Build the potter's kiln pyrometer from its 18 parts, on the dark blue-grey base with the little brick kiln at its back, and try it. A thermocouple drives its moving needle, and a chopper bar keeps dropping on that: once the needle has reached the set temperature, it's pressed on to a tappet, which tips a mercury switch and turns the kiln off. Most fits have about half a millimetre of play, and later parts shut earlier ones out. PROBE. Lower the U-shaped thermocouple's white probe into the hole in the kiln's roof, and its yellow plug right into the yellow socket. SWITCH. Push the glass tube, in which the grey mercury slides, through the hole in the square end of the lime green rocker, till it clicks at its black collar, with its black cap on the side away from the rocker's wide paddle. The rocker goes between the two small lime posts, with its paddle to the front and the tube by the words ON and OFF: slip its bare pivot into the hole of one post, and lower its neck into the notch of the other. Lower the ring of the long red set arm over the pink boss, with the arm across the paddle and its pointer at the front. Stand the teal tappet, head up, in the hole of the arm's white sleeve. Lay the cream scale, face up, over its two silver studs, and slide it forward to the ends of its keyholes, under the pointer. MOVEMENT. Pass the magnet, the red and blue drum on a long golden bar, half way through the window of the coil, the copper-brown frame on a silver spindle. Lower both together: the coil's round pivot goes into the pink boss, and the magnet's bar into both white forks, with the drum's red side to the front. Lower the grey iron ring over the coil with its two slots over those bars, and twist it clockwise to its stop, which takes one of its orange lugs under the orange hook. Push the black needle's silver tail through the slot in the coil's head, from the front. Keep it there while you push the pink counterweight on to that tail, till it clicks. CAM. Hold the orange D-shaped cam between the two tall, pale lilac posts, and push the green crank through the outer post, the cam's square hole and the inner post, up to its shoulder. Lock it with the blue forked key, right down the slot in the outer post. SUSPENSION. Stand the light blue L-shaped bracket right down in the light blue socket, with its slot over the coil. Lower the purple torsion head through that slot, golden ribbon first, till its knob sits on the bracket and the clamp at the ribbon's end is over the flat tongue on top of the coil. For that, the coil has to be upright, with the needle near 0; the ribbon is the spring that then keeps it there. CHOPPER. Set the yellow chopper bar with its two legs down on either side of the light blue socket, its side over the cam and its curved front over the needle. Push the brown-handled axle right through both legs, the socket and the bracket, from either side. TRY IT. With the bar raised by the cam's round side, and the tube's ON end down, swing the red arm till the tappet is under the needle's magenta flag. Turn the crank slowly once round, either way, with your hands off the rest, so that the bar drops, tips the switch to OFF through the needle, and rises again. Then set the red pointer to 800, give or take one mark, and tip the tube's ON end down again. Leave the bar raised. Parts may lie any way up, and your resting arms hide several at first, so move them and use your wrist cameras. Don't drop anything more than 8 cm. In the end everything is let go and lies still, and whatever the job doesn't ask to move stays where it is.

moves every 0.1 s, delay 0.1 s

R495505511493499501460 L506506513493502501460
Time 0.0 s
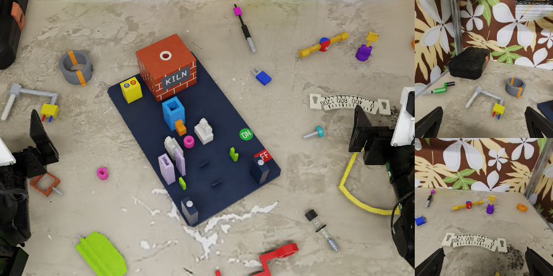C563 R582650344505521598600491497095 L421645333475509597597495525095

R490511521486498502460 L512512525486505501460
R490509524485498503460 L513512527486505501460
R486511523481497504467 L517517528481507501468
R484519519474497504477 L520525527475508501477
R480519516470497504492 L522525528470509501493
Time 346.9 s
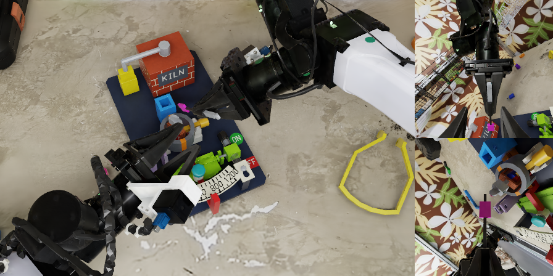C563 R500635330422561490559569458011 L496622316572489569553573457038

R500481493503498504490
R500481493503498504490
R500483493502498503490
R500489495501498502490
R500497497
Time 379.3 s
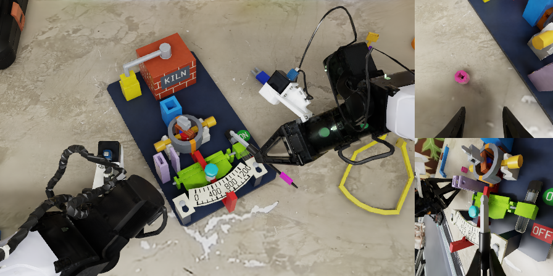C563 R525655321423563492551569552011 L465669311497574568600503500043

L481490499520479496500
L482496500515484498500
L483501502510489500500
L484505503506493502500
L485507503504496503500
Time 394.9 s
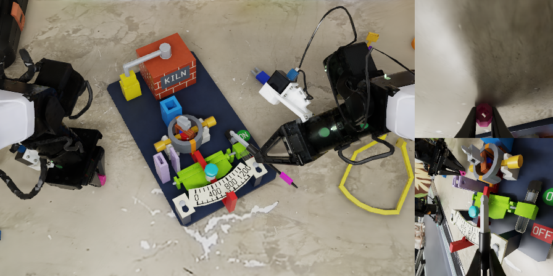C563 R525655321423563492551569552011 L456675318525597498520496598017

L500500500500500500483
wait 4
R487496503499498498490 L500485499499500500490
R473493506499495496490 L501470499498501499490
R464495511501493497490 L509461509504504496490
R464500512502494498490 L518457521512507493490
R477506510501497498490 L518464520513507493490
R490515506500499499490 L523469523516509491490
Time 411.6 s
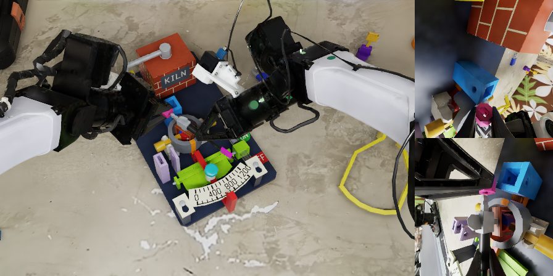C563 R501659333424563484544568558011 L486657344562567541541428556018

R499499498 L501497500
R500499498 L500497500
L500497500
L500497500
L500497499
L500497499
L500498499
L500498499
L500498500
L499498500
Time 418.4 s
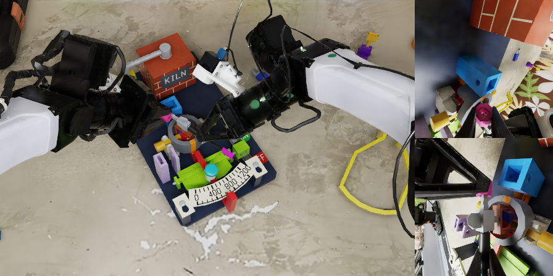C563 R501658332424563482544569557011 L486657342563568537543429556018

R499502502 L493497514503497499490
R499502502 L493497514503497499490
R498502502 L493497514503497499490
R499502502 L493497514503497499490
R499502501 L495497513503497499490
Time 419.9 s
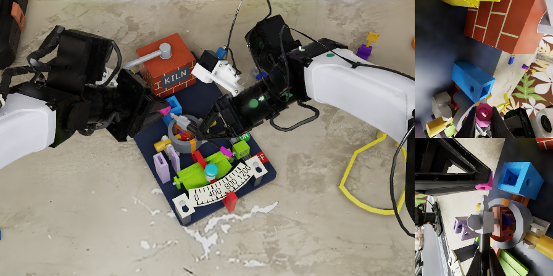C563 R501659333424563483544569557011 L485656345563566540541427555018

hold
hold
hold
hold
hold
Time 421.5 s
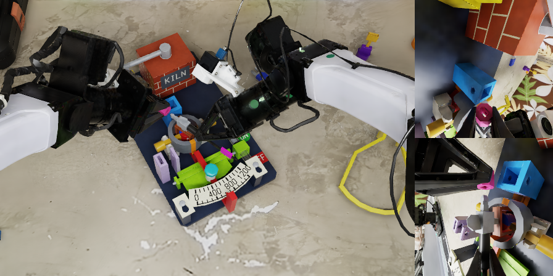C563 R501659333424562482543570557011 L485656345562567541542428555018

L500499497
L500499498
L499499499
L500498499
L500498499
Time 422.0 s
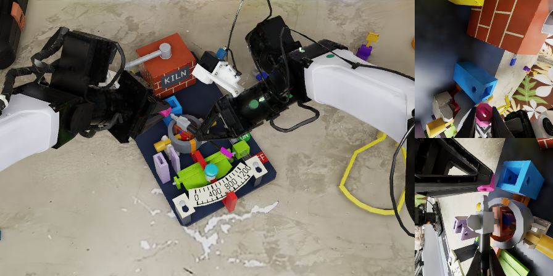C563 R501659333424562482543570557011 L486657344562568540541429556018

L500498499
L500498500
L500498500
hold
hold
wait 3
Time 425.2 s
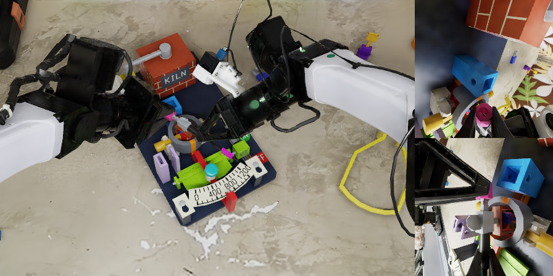C563 R501659333424562482544570557011 L488656342561567542541428556018

R495494507504500503490 L513503485495505497490
R495494507504500503490 L509504488495503498490
R495494508504500503490 L508504489495503498490
R495494508505500503490 L509505488495503498490
R496495507504500503490 L508503491497503498490
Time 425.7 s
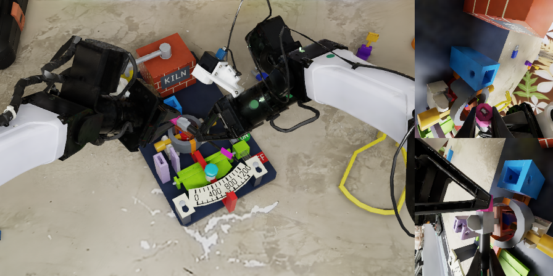C563 R501659333424562482543569557011 L490656340563567539542428556018

R497496507503500502490 L508501494498502498490
R497496507503501502490 L508501494
R497496506503500502490 L508501494
R496496506503500502490 L508501494
R496496506503500502490 L508501494
R496496507503500502490 L508501494
R497496507503501502490 L507501495
R496496507504501502490 L507501495
R496496507504500502490 L507501495
R496496507504500502490 L507501495
R497494505502500502490 L501503499501500500490
R497493503 L496505503501497501490
R498492502500500502490 L493506506502495502490
R498492501 L491507507502495503490
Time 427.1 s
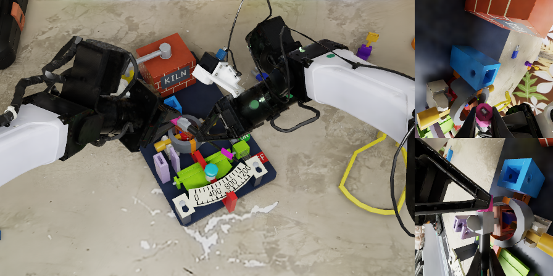C563 R501659332424562482544570557011 L490656340563567539541429557018

R498492501 L490507508503494502490
R498493501499499501490 L489506509503494502490
R498493501 L489506509504494502490
R498493501 L488506509504494503490
R497495500 L487507508503493503490
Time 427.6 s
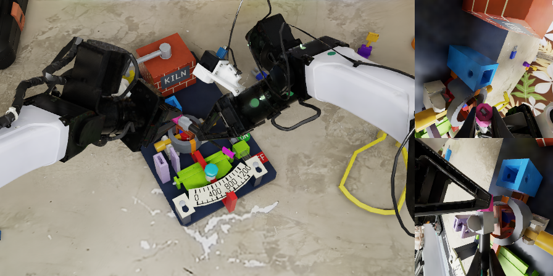C563 R502658333425564482545569557011 L491656340563566540540428557018

R497496500499499503490 L486509507502493504490
R497498499 L488508506502495503490
R498500498499499502490 L490506504502496503490
R498502498499499501490 L493503503501497503490
R499504497498500500490 L495502501501498502490
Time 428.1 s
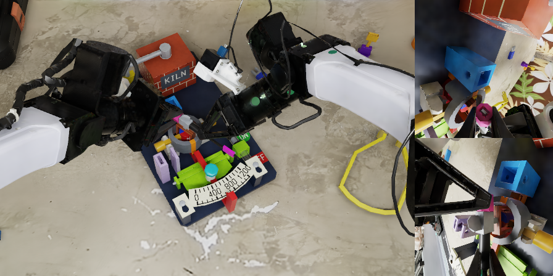C563 R502658333425564482546569557011 L491656341564565542539426556018

R499504497 L495502501
R499504497 L495502501
R499504497 L495502501
R499504497 L495502501
R499504497 L495502502
R499504498 L495502502
R499504498 L495502501
R499504498 L495502501
R499504498 L495502502
R499503498 L496501502
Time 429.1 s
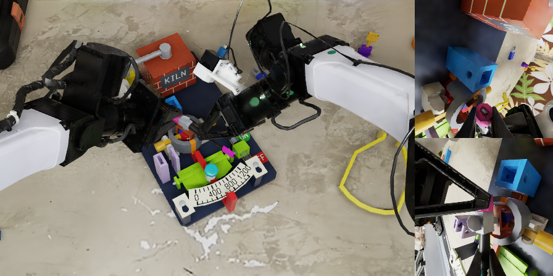C563 R502658333425564482546569556011 L491656341563565542539426555018

R500502499 L497500502
R500502499 L497500502
R500502499 L497500502
R500501499 L498500502
R500501499
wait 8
L499500500499501501514
L499501499499501501510
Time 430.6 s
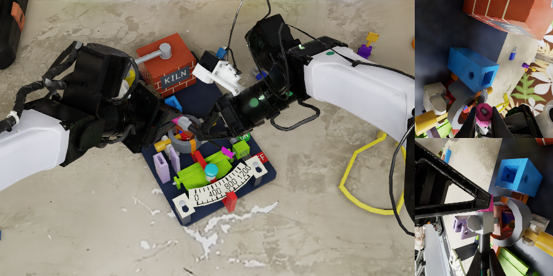C563 R501659333425563482545570555011 L491657341562566542539427556018

L492494491498503501508
L485487484498505502500
R502501502 L474478483504509504500
R501501503501501500490 L467475483510513507500
R501501503 L474486485509512506500
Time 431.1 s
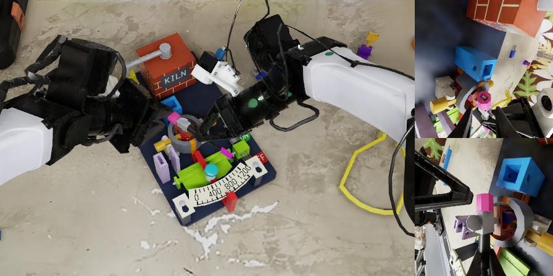C563 R501659332425563481545570556011 L487653338562567541543428554027

R499502504502505500490 L475495484509514509500
R497503505502510499490 L474501482509516510500
R497502504502513499490 L470498482512517512500
R497501505503514498490 L468494483514518512500
R496501504503514497490 L471493482515519512500
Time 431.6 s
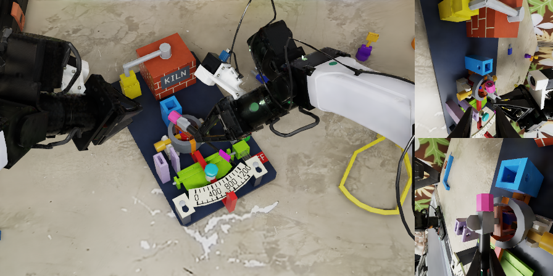C563 R501659332422561485545572553011 L474646336560567544557425535027

R496501505503514496490 L473495481515519512500
R497501505502515496490 L474498479514519513500
R497501504502515496490 L476499479514520513500
R497501504502515497490 L477498480514520513500
R497501504502515497490 L478499479514520513500
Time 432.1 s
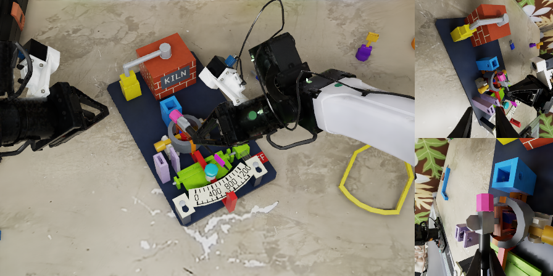C563 R500659331421561497553571546011 L460640331558566548574433504027

R497500504502515497490 L479500478514520513500
R498500504502516497490 L481500477514520513500
R498500504501516497490 L482500477513520513500
R498500504501516497490 L484500477513520513500
R499501504501516498490 L485501476513520513500
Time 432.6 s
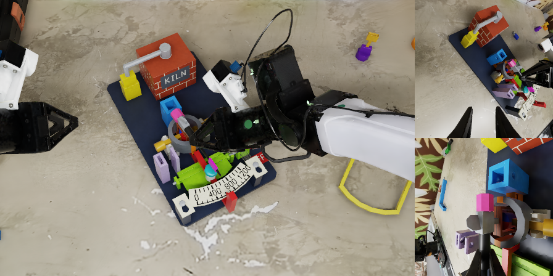C563 R498659330422562509560571538011 L450636326555567550583450476027

R499501504501516498490 L485501476513519513500
R499501504501516498490 L487501475513519513500
R499500504500516498490 L488501476513520513500
R500500504500516498490 L490502475512520513500
R500501504500515498490 L491503476512519513500
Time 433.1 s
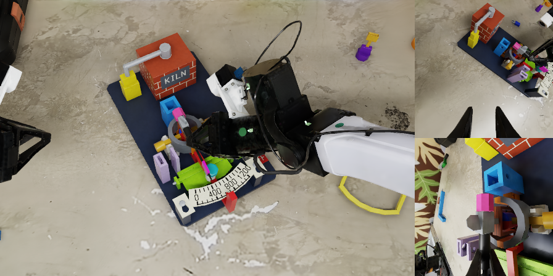C563 R497659330424562519564570530011 L442633320551567553584471454027

R501501504501512498490 L496505481508515509500
R501501504501512498490 L498504483506513507500
R501501504501511498490 L498504486505510505500
R502501504501511498490 L496503487505509504500
R502501504501509499490 L499503489503507502500
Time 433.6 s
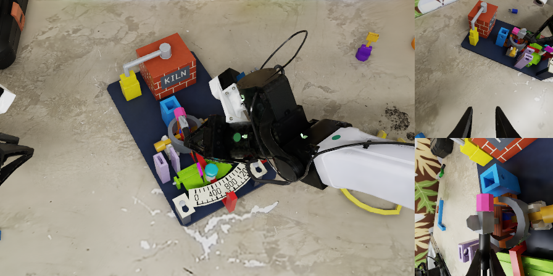C563 R496659329427562528568570521011 L437632314548568555579494439027

R502501504501511499490 L501505494501504500500
R502501503501513499490 L503506498
R501501501501513498490 L503506499498501498500
R500502499500512498490 L503505499498501497500
R500501501499508498490 L503505499498500497500
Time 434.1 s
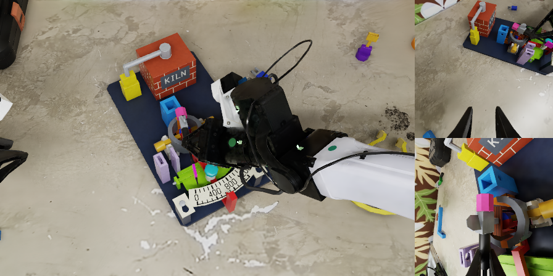C563 R495659329430562534570570516011 L436631313547568556577499436027

R501500502499505499490 L503505499498500497500
R501500502499503499490 L503505499498500497500
R502501502499503499490 L503505499498501497500
R501501501 L503505500498501497500
R502500502 L503503500
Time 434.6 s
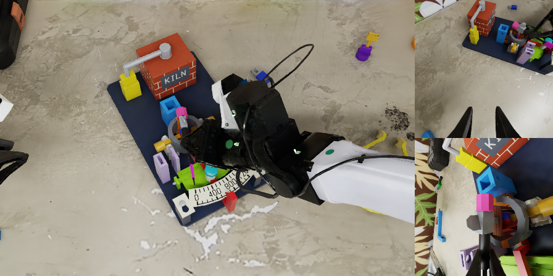C563 R495659329431562537570570513011 L436632313547568555577498436027

R502501502 L502502500
R502501502
R502501502
R502501501
R501501501
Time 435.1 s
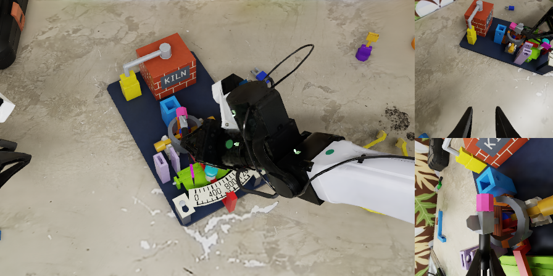C563 R495659329431562537570570512011 L437633313549568554576496435027

hold
hold
R500495503501501500514
R498490505503501501506
R499492504502501500500
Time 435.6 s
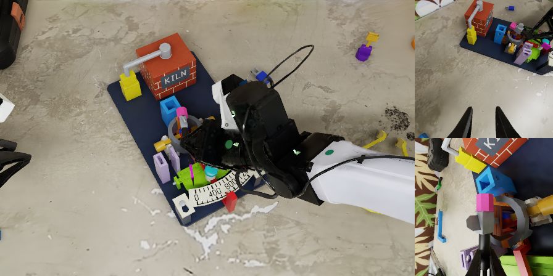C563 R495659328432563537571570511016 L437633313550568554576496435027

R499491506503501501500
R499492507503502501500
R499493507503502501500
R499492508504501502500
R498490509504501502500
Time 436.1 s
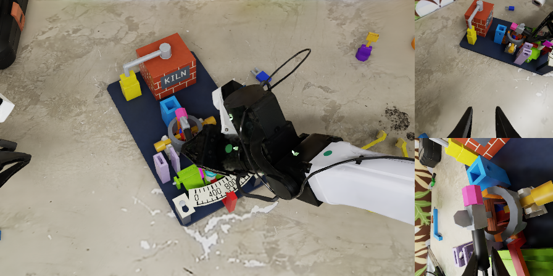C563 R496662327434566535573568509017 L437633313550568554576496436027

R498488509505501503500
R498488509505501503500
R498488509505501503500
R498488510505501503500
R498488509505501503500
R498488509505501503500
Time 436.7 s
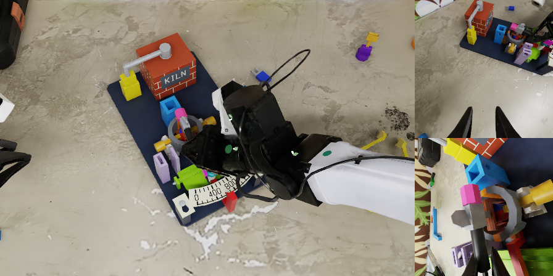C563 R496662327434566535573568509017 L437633313550568554576496436027

R498489507504501502500
R498491506503501502500
R499493504
R499493503
R499494502
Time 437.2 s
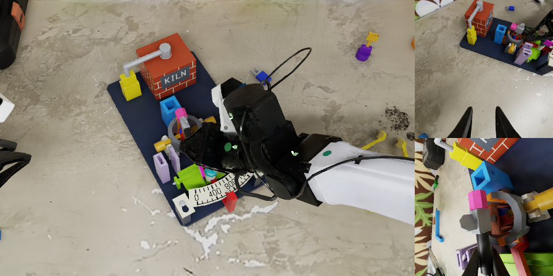C563 R495661328433564537572569510017 L437633313550568554576496436027

R499495501
R499495501
R499496501
R500496501
R500497500
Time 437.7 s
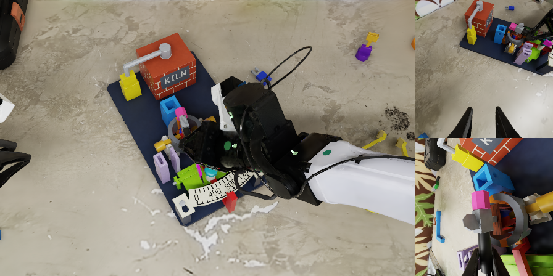C563 R495660328433564537571569511017 L437633313550568554576496436027

R500498500
hold
R500498500
R500498499
hold
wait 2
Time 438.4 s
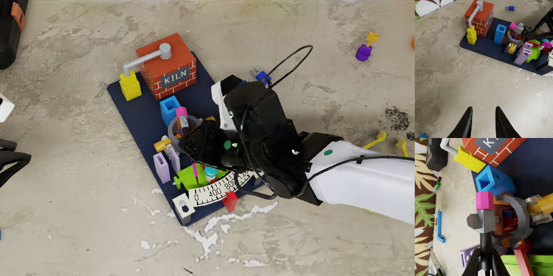C563 R495659329432563538571570511017 L437633313550568554576496436027

R500502500
hold
R501503499499500499515 L491502513497494500525
R501503499499500499515 L483505525494489500525
R501504498499500499509 L477504533493486501514
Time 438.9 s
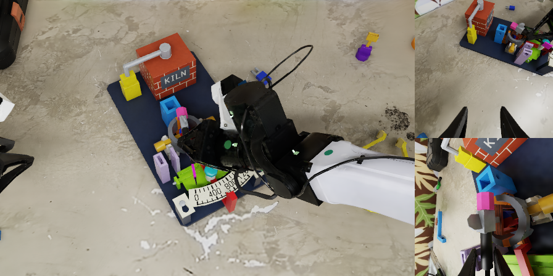C563 R495659329432563538571570511027 L436634314549569553578493437044

R508502493499499497500 L473502539495484502500
R516500488498498496500 L471501540496482502500
R521499483498497495500 L471502539496482502500
R525501485502493493500 L470507539494482502500
R525506487505490492500 L470511538494482502500
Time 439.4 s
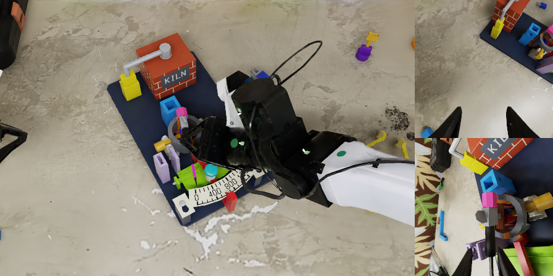C563 R498654328432563539571569513031 L427639326540575552588485454051

R523509489506488491500 L471512536494483502500
R520509490508486491500 L471514535494482502500
R516507491510485491500 L470515535495482503500
R514507491511484492500 L471515534495483503500
R514508492512484492500 L469517533495482503500
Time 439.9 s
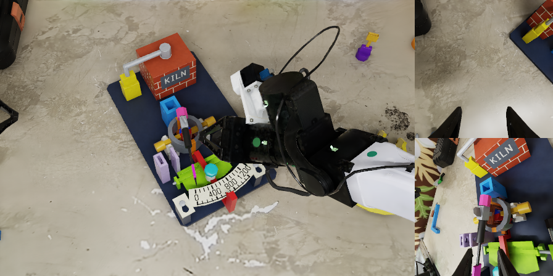C563 R505651329432562540573561529031 L418648337530582549595480475051

R514507492513484492500 L468518533495481503500
R512507493512485492500 L470517530496482504500
R511503494514485493500 L469518529496481504500
R511501495515485493500 L467518529496480505500
R510503495513486494500 L470515526497482505500
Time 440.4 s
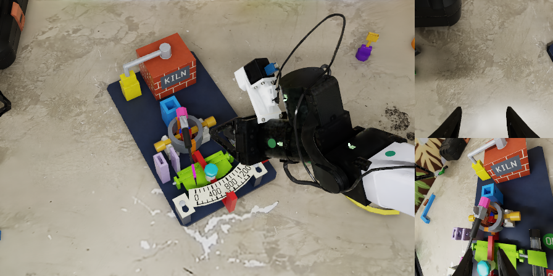C563 R510649330431559541572549550031 L408658347520587545598479497051

R510502495515485493500 L466515525497479506500
R512503495516484493500 L464515525497477507500
R509505494512487494500 L471509520499482506500
R509503495514487494500 L469506519500480507500
R509503495516485493500 L467502517500478508500
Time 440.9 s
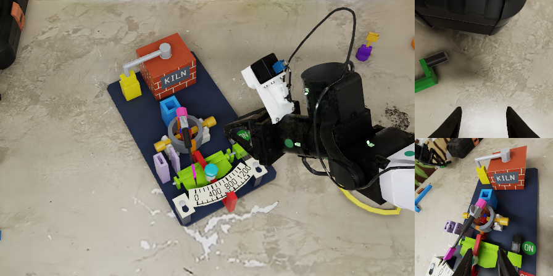C563 R515647333429556543567533567031 L399665354506590543596483521051

R513502495519484492500 L462498521501474510500
R514501496521483492500 L461496520502473511500
R513501495521483491500 L465496515502475510500
R512501494521482491500 L470496512501479509500
R512502493521483491500 L478497509501485507500
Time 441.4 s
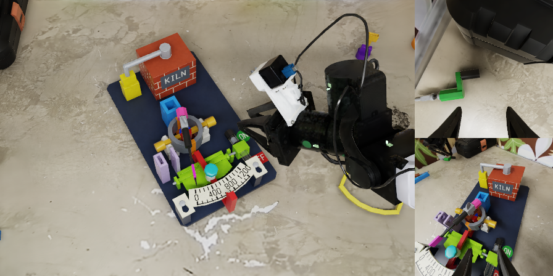C563 R520644335428552546558509581031 L389666360487590542588491546051

R512503493521483491500 L485497505501491505500
R511503492521483490500 L491498502500494504500
R511502493522483490500 L493498502500496504500
R511502492522483490500 L493498502500497504500
R511503491521484490500 L494499503500498504500
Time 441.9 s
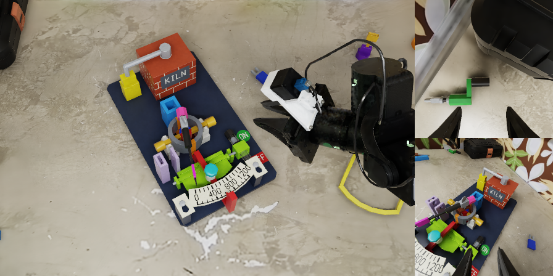C563 R526640337426546549544479587031 L386665361481589541584493554051

R511504491521484490500 L495499503500499503500
R510504491521484490500 L497499503
R510504491521485490500 L499499503
R510504490521485490500
R510504489521485490500
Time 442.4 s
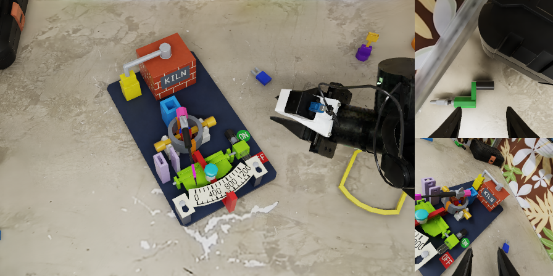C563 R531637338425542551529452583031 L384665361478589540583496555051

R510504490521485490500
R509504489521486489500
R509505489521486489500
R509505488520486489500
R509505489520486489500
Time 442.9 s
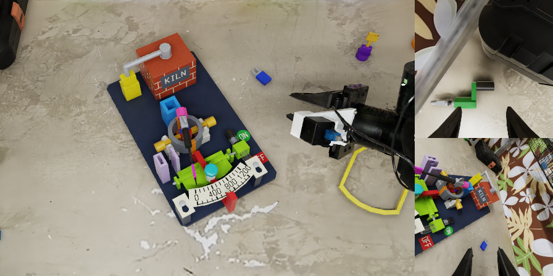C563 R536634337423536553512427567031 L384665361478589540583496555051

R508506488519487490500
R506508487517488491500
R504509488513489493500
R504507490510491494500
R504507491508493495500
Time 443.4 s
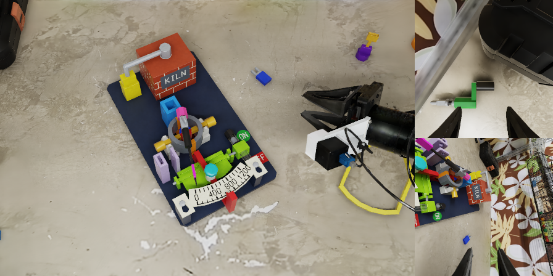C563 R541631336422531554494411544031 L384665361478589540583496555051

R504506491507494496500
R503507491505495497500
R501510491501495499500
R499512491498496500500
R497513491497496501500
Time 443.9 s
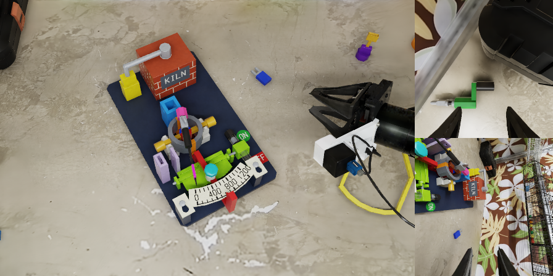C563 R543628336422529555489406533031 L384665361478589540583496555052

R497513492496497501500
R497514492496497501500
R497513492495497501500
R498512493496497501500
R498508496497498501500
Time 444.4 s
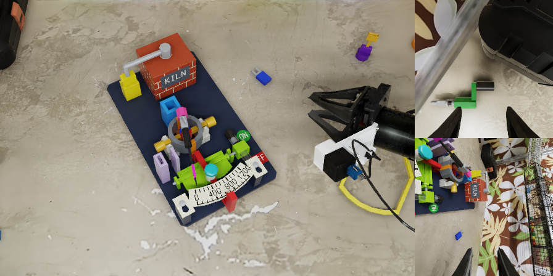C563 R543630335421529554488406533031 L384665361478589540583496555052

R499507497497499501500
R500505499
R500504500
R501503501
R501502501
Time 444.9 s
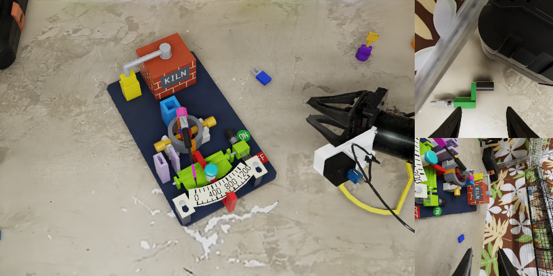C563 R542631334420530552488407535031 L384665361478589541583496555052

hold
hold
hold
L495507504500501501500
L491513508500501502500
L492513508
